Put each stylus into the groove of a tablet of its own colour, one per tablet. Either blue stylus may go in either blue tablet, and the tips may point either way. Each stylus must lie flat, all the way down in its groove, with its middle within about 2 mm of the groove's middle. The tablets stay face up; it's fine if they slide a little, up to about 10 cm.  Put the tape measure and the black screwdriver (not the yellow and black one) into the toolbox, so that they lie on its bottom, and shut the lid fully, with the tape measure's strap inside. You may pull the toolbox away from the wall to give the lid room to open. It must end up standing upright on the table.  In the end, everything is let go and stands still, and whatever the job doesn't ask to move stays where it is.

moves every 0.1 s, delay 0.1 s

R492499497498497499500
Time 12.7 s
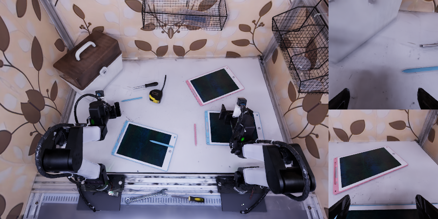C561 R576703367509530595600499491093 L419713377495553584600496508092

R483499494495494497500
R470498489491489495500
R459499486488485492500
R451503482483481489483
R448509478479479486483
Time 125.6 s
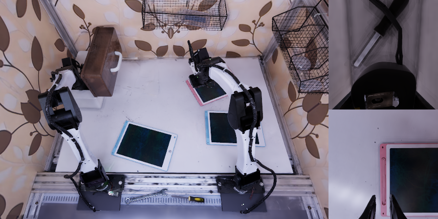C561 R534709403487594532593501536017 L389715402501594533600501494070

L500524485491500500500
L501517488493500500500
L500508493496500500500
L500500499
L500497501
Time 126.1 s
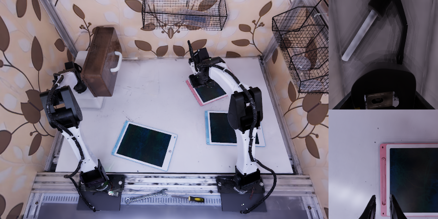C561 R534709403487594532593501536017 L389722397501597525600501494070

L500497501
L500497502
L500497502
L500497502
L500497502
L500497502
L500497502
L500497502
L500497502501500500514
L500498502501500500509
L500498502501500500505
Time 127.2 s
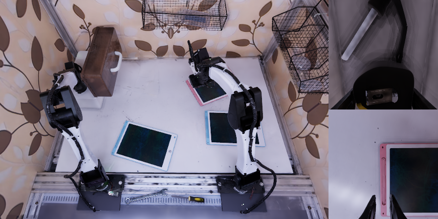C561 R534709403487594532593501536017 L389722397501597525600501494077

hold
hold
hold
hold
hold
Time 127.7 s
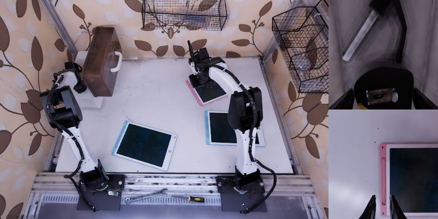C561 R534709403487594532593501536017 L388722398501597525600501494079

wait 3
L500484498
L500468496
L500449493500500500494
L500435491500500500494
L500426486500499499492
L500426480498499499495
L497425466499498499500
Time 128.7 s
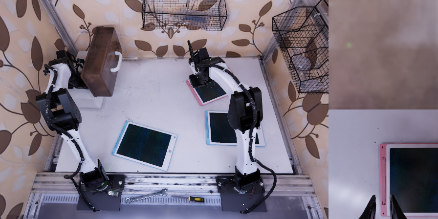C561 R534709403487594532593501536017 L387701399499595530600503494070

L493423456500497499500
L494427444505498502500
L495431440510500505500
L506447441513503509500
L515461447515507512500
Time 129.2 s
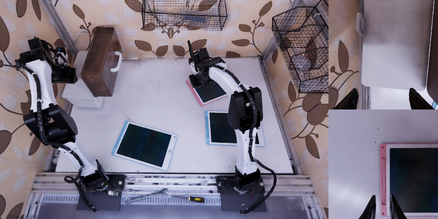C561 R534709403487594532593501536017 L383670383493591541600508499069

L525476459516511517500
L529481469517513522500
L539485478518517528500
L547485483519519532500
L550490490519520535494
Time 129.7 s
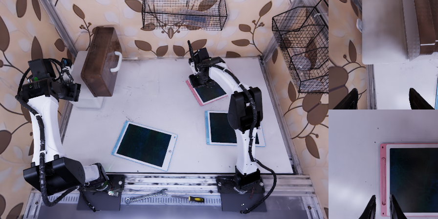C561 R534709403487594532593501536017 L397659363484577561594530486069

L549493496519519536494
L545496505518517536488
L543498510518514536491
L543499518520511537488
L545499522522509537492
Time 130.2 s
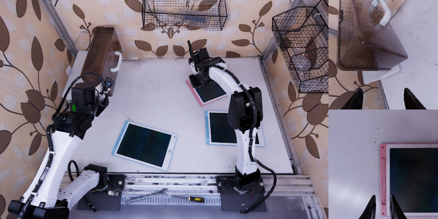C561 R534709403487594532593501536017 L425660359485555582565568466054

L537498527523504534492
L530496531524500530500
L521495533523496525495
L517494533522494521500
L511493533521492518500
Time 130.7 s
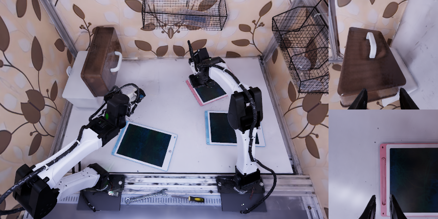C561 R534709403487594532593501536017 L443667368481531593526593475042

L508494534520492516500
L498496538518489514500
L490497541516488512500
L479494539514487508500
L473487536513487504500
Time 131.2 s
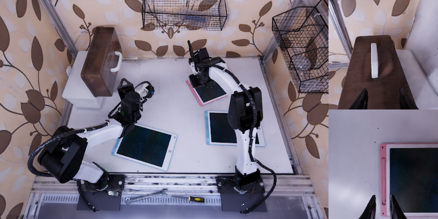C561 R534709403487594532593501536017 L447674384470512595504599488042

L481479522512490499500
L490481510510494498500
L497489502506497498500
L498496500503498499500
L499499500502498499500
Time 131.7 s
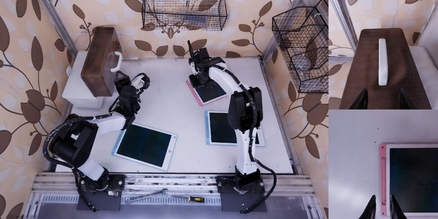C561 R534709403487594532593501536017 L441670391462503592502600497042

L499499500502498499500
hold
hold
hold
hold
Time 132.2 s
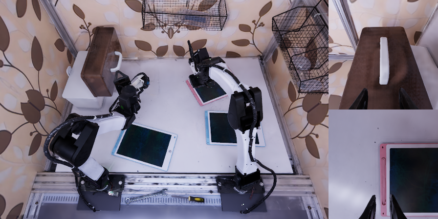C561 R534709403487594532593501536017 L441669391460502592503600499042

hold
L495500509
L490501517
L486502524500500500494
L484502526500501500494
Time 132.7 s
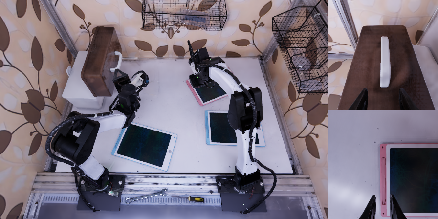C561 R534709403487594532593501536017 L439669394458502591503600500040

L488502523500503501500
L491501520500504501500
L494501514500505500500
L495500510499504500500
L496500506499503500500
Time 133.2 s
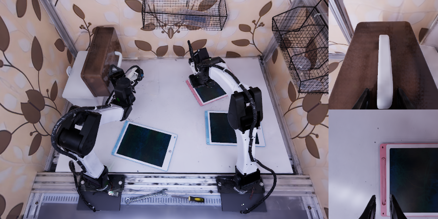C561 R534709403487594532593501536017 L433670402458501591503600500036

L497501504
L496502502
L496503501
L496503501
L496503501
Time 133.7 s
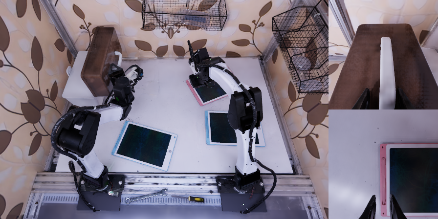C561 R534709403487594532593501536017 L433669402460501591503600500036

L497503501
L497503500
L497502500
L498502499
L498501499
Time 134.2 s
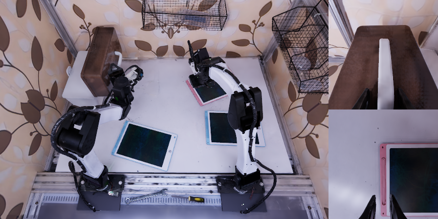C561 R534709403487594532593501536017 L433670403461502592503600499036

L498501499
L497500499
L498500499
L498500499
L498500499
L498500499
L498499499
L498499499
L498499499501499500463
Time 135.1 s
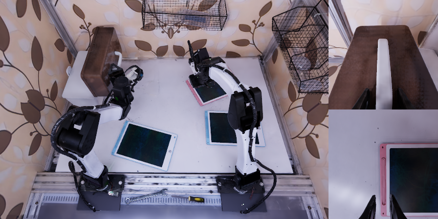C561 R534709403487594532593501536017 L433670403461502592503600499036

L498499499501499500463
L499499499501500500483
L499499499501500500482
L499499499501500500482
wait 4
L496494500500500494490
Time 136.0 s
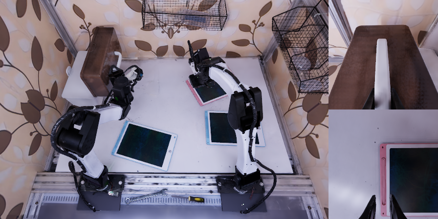C561 R534709403487594532593501536017 L433670403461502592503600499018

L492490500500500488490
L485485500499500480490
L480481501499500475490
L476481502499500470490
L475482502499500467490
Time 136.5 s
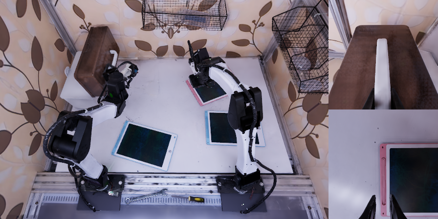C561 R534709403487594532593501536017 L426667403461511591523597498018

L475484502499501465490
L476486501499502463490
L477490501499503461490
L478493501499504460490
L479497501499504460490
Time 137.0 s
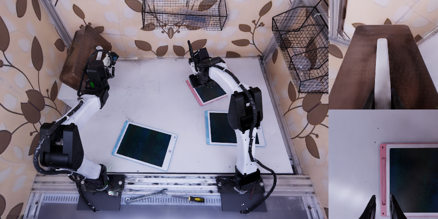C561 R534709403487594532593501536017 L412662404464526590555583498018

L481501501498505459490
L483505501498505459490
L485509501498505458490
L487513503498505459490
L489516505498506459490
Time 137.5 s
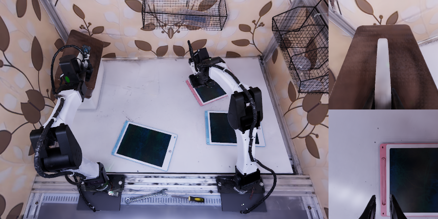C561 R534709403487594532593501536017 L395663404479540589588548499018

L493519505498506460490
L497521506498506462490
L503521506498507466490
L507520506498507469490
L514515506498507477490
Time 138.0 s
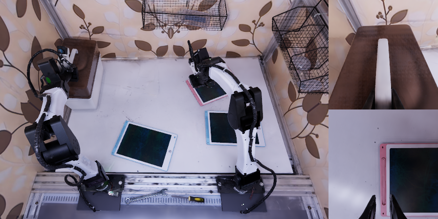C561 R534709403487594532593501536017 L384668404492545589599516501018

L519511506498507483490
L522507506498508489490
L522506506498508491490
L523505506498508492490
L523506506498508492490
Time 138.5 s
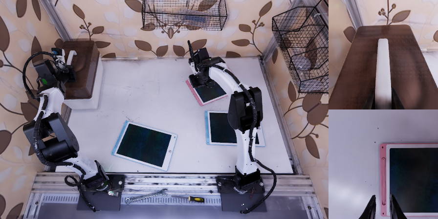C561 R534709403487594532593501536017 L382670404496545589600505502018

L520505505498508493490
L520505503498508495490
L519504502498508496490
L517504501498507497490
L515504500499506498490
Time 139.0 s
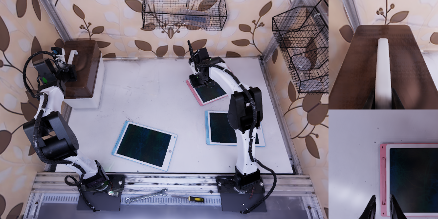C561 R534709403487594532593501536017 L384671405499546589600500501018

L510504499499505499490
L505504498
L501504497
L499503497
L499503498
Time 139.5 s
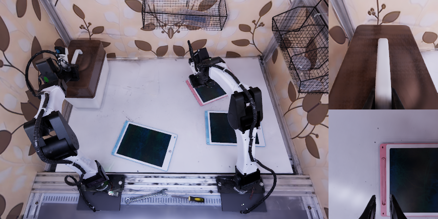C561 R534709403487594532593501536017 L387671406505546589600498495018

L498503498
L498503498
L498503498
L498503498
L498503498
L498503498
L499503498
L499503498499499500524
L499503498499499500524
L498503498499499500520
L491504498498495501500
L492503498498495501500
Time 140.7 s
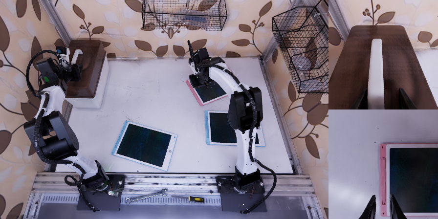C561 R534709403487594532593501536017 L389671406509545589600498491040

L493503499498495501500
L493503498499495501500
L493503498499496500500
L494503499499497500500
L496503500
L496503500
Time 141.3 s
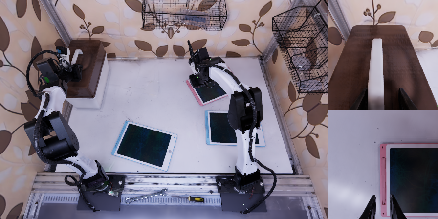C561 R534709403487594532593501536017 L389671406508545589600498492040

L496503500
L496503500
L496502500
L497503500
L497502500
L497502500
L498502500
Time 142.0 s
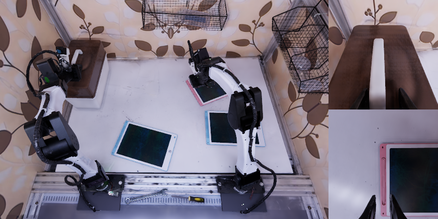C561 R534709403487594532593501536017 L389671406507546589600498493040

L498502500
L498502500
L498502500
L499502500
L499502500
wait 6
L500488492
L500475484
L500464475
L503454467
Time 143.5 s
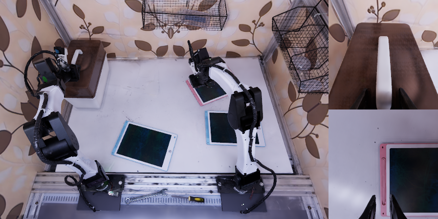C561 R534709403487594532593501536017 L387671403505549587600497496040

L507449469504503502500
L509444475508504504500
L511444488512506506500
L511445498515507507500
L511444506518508508500
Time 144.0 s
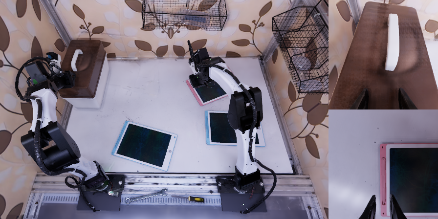C561 R534709403487594532593501536017 L385670391504560580600491503040

L510444508519508509500
L510444509519508509500
L510444509519508509500
L509447509518507508500
L507455509516505507500
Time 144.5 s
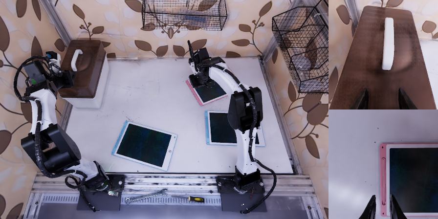C561 R534709403487594532593501536017 L386666390505557582600492500040

L504469509512504505500
L500485508507502503500
L499496507503501502500
L498500505
L498502503
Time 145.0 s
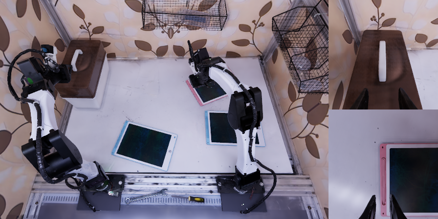C561 R534709403487594532593501536017 L387656392506547588600498495040

L498504502
L498505502
L499505501
L499504501
L499502500
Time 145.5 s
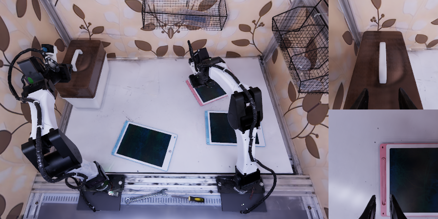C561 R534709403487594532593501536017 L387656393506547588600498495040

hold
L499502499
L499502499
L499502499
L499502499
L499502499
L500502499
L500502499
L500502499
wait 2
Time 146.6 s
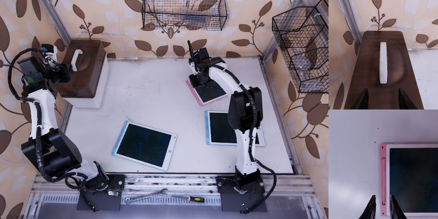C561 R534709403487594532593501536017 L386656393505547588600498495040

hold
hold
hold
hold
hold
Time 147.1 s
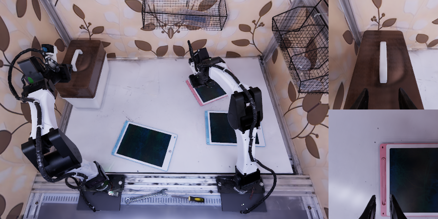C561 R534709403487594532593501536017 L386656393505547588600498495040

hold
hold
hold
hold
hold
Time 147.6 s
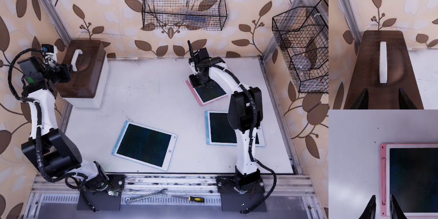C561 R534709403487594532593501536017 L386656393505547588600498495040

done
